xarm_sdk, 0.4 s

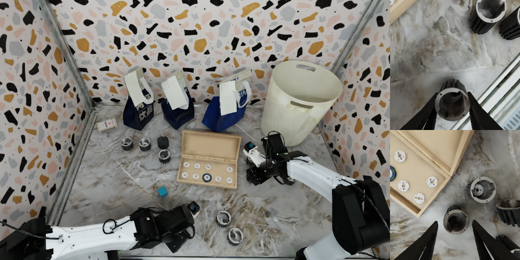R 333 -197 55, 33 19 -92, 54 -84 2, 64. L 113 90 47, 25 -31 -92, -74 -68 2, 50. Camera -109 53 868, 63 -1 -78, 0 -100 2
right.set_servo_cartesian([333.1, -196.9, 55.2, 178.8, -22.7, 33.5])
right.set_gripper_position(591)
left.set_servo_cartesian([112.9, 89.9, 47.0, 178.5, -23.6, -46.8])
left.set_gripper_position(457)

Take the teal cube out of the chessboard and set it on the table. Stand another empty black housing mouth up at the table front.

right.set_servo_cartesian([334.3, -198.8, 25.4, 178.6, -19.5, 33.4])
right.set_gripper_position(593)
left.set_servo_cartesian([112.8, 90.1, 26.8, 179.8, -20.5, -47.4])
left.set_gripper_position(327)
